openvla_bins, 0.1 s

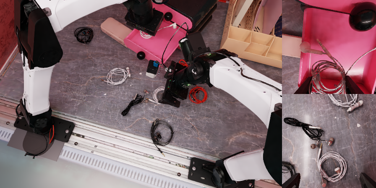R 80 -18 697, -48 24 84, 27 -87 41, 89. L 19 -217 696, 13 15 98, 88 44 -18, 48. Camera 704, 0 -40 -92

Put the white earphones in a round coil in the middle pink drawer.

128 128 130 128 128 128 255 128 128 128 128 128 128 89
